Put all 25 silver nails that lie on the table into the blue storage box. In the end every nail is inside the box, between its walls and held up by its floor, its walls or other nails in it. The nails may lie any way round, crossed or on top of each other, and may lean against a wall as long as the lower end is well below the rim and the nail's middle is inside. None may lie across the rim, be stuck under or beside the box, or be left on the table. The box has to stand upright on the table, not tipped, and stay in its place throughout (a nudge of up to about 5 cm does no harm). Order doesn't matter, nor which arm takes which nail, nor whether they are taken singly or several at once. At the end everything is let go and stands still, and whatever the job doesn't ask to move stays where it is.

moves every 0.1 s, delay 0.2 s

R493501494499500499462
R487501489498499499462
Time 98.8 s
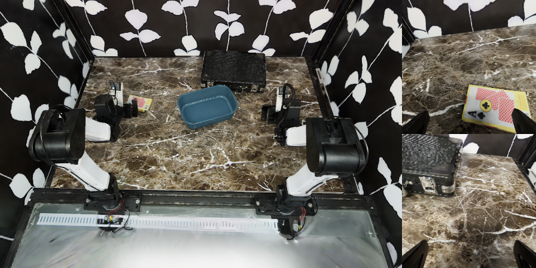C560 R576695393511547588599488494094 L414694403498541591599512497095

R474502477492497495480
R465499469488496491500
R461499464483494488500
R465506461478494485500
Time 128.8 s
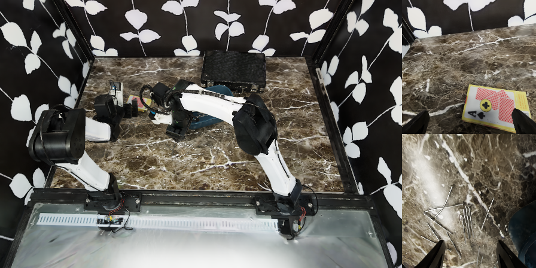C560 R477697359493600501532501595055 L414694403498541591599512497095

R510531501499503493500
R510533500498502493500
R511535499497501492500
R511532498498501493500
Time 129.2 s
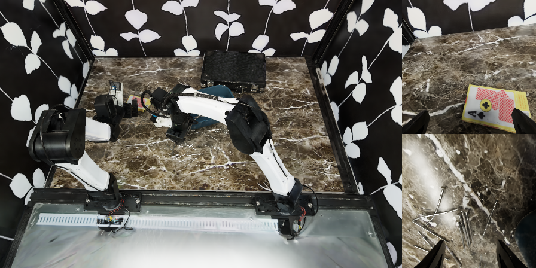C560 R477702359496600501536501593055 L414694403498541591599512497095

R511530497498501493500
R511527497498501493500
R510524498498501493500
R510523498498501493500
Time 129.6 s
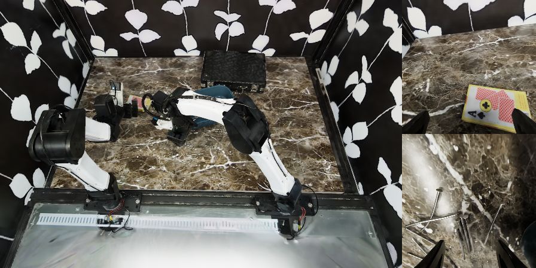C560 R477706359497600500536501593055 L414694403498541591599512497095

R511523497498501493500
R511523497498501493500
R511523497497501493500
R511520497497500493500
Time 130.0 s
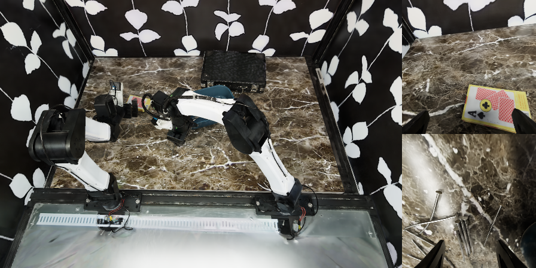C560 R477706360496600501536501593055 L414694403498541591599512497095

R508513498498500495500
R505504498
R504501498
R504501498
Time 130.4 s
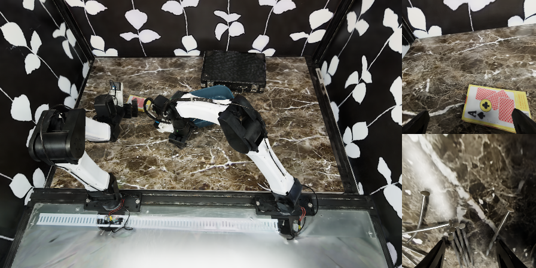C560 R479711359501600499536501593055 L414694403498541591599512497095

R504501498
R503501499
R503501499
R503501499
R502501499
R502501498
R502501498
R502501498
R502501499
R502501499
R502501498
R502501498
R502501498499500499460
R502501499499500499460
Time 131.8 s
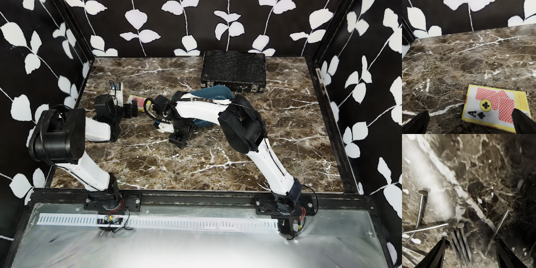C560 R479711359501600499536500593055 L414694403498541591599512497095

R500501499499500500463
R497500500500500501483
R497501500500500502487
R497500500500500502488
